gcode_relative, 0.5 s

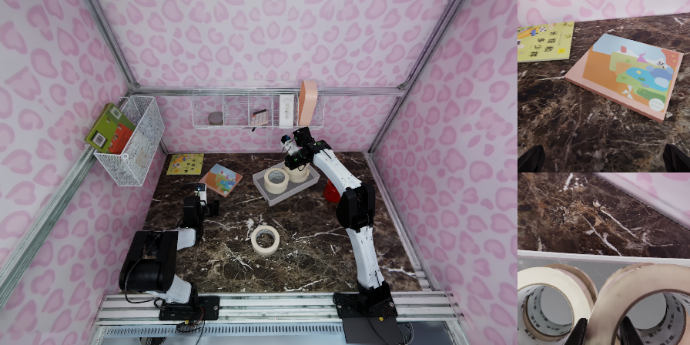R 555 -82 126, 46 30 -84, 53 -85 -1, 25. L 398 292 74, 89 -1 -46, -4 -100 -6, 92. Camera -106 63 879, 63 0 -78, -1 -100 -1

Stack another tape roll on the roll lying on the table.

T1 G91 G1 X0.0 Y0.0 Z-0.3 A0.0 B0.1 C0.0 S21.0
